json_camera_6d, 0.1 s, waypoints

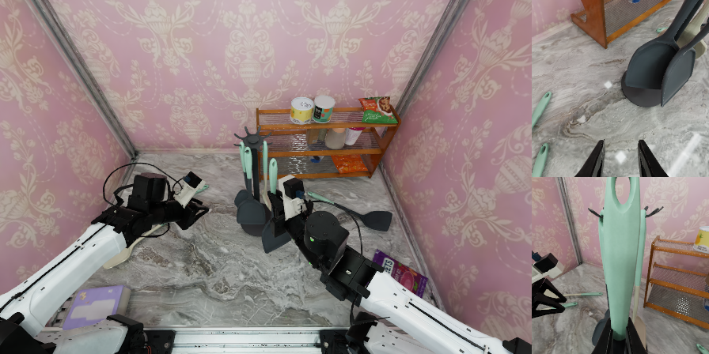R 19 43 576, -50 -62 61, 87 -37 34, 12. L -194 91 712, 54 0 84, 73 50 -47, 32. Camera 795, 0 -63 -78
{"right": {"position": [0.019, 0.043, 0.576], "rotation": [-0.016, -0.694, -0.720, 0.866, -0.370, 0.337], "gripper": 0.012}, "left": {"position": [-0.194, 0.091, 0.712], "rotation": [0.421, -0.868, -0.264, 0.730, 0.497, -0.468], "gripper": 0.032}}

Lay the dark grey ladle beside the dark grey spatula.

{"right": {"position": [0.052, 0.065, 0.581], "rotation": [-0.093, -0.773, -0.627, 0.862, -0.378, 0.337], "gripper": 0.000}, "left": {"position": [-0.166, 0.079, 0.678], "rotation": [0.276, -0.866, -0.418, 0.820, 0.438, -0.367], "gripper": 0.032}}
